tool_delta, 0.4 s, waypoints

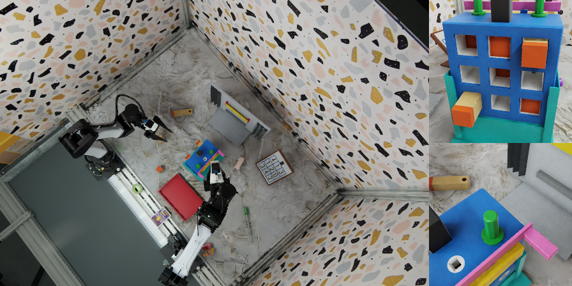R 4 1244 92, -9 54 84, 99 1 10, 28. L -209 1335 243, 87 4 -49, -49 0 -87, 43. Camera 1508, 0 99 16, 100 0 0

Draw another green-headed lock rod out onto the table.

R514497499502507497501 L500501500500500501501
